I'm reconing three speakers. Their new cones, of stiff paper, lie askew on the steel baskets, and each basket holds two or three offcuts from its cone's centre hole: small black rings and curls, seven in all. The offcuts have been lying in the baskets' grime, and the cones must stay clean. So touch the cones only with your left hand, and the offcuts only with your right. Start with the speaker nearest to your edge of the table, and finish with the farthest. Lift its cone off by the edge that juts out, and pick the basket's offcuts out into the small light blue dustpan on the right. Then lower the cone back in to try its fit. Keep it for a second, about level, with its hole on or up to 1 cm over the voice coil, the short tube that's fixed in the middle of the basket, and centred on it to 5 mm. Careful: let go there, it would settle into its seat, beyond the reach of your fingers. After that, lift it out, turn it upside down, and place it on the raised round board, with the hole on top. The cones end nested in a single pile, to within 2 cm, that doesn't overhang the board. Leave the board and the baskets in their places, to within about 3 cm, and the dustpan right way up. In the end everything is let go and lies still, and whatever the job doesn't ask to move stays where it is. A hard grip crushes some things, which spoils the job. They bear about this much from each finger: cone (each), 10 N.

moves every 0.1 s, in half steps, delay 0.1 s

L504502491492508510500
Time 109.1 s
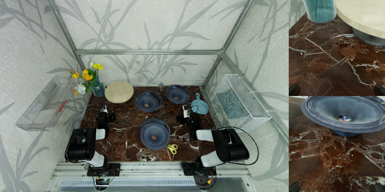C550 R579705372488545589599494516097 L426706374479546586597503522097

L507504479481514522500
L520478464479530540500
L535448453480542555500
L563410448489554567471
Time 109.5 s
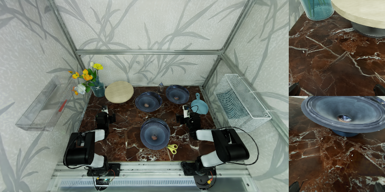C550 R579705372488545589599494516097 L428701370480548585598518512097

L580398444494558574471
L604402449502560574461
L614406458511558572476
L627416463516552565485
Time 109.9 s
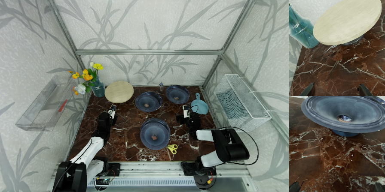C550 R579705372488545589599494516097 L446683362496539592585550483045

L632420462522548558500
L629428447526540551500
L621432435531534546500
L613440417532530540500
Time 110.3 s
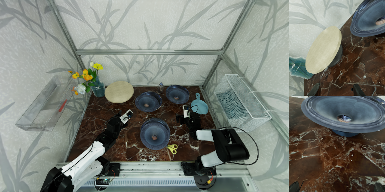C550 R579705372488545589599494516097 L472675353518530594560572465043

L603446406533526534500
L590456393536522531500
L579466386537520529500
L564484377539520529500
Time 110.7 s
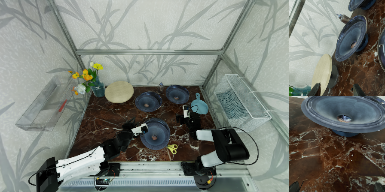C550 R579705372488545589599494516097 L495670333537520590537586465043

L553494373539520529500
L540510376540522532500
L531516382539522529500
L515524405534518522500
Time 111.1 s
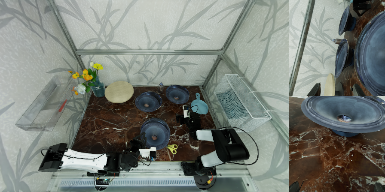C550 R579705372488545589599494516097 L506674308555513583512597477043

L509528422529514515500
L501530449519508506500
L500530463511506498500
L499524479504502493500
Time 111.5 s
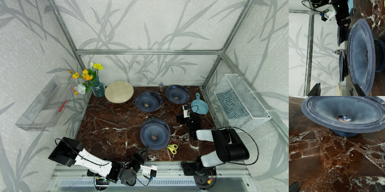C550 R579705372488545589599494516097 L509683296563510577497599490043

L497526485500502490500
L498518491499500494500
L497512493501500496500
L499500496
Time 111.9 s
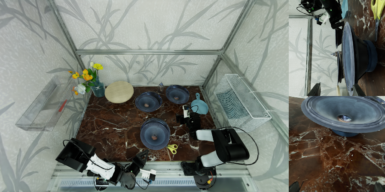C550 R579705372488545589599494516097 L509689294564509576495600492043

L497498497
L496496501
L496494501
L496496501
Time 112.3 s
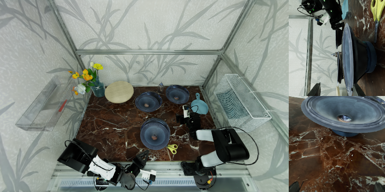C550 R579705372488545589599494516097 L509689294564509576496600492043

L496496501
L496498501
hold
hold
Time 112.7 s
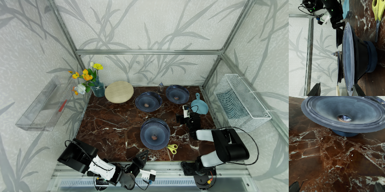C550 R579705372488545589599494516097 L508688294564508577497600492043

hold
hold
L507498497498504498500
L511494496497506493500
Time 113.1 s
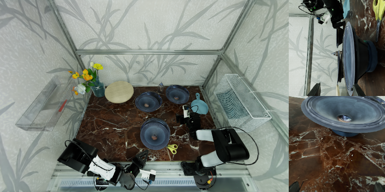C550 R579705372488545589599494516097 L508688294564508577497600492043

L514502501496506491500
L517510506497508493500
L518518512499508496500
L518516518499508496500
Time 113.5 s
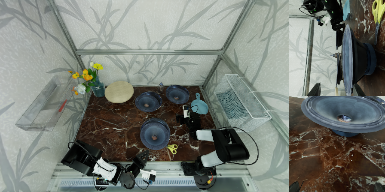C550 R579705372488545589599494516097 L509690295565507575498600492043

L525512524499508496500
L529506527499510496500
L529504533499508496500
L529504535499506496500
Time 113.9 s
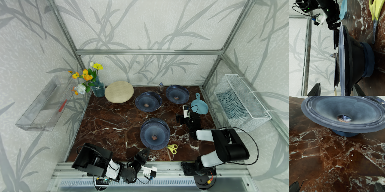C550 R579705372488545589599494516097 L511694301565508576497600492043

L520506529498502498500
L515506524498500500500
L514498511498502498477
L513496505498502498477
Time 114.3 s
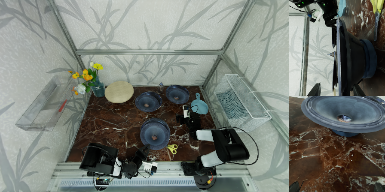C550 R579705372488545589599494516097 L511696305563509577495600492026

L514496501499502496487
L514496501
L514496501
L514496501
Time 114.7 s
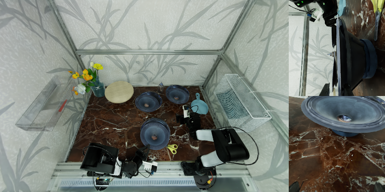C550 R579705372488545589599494516097 L512696305563509577496600492020

L510496500498502498486
L506498501500502500486
L502500500500502500495
hold
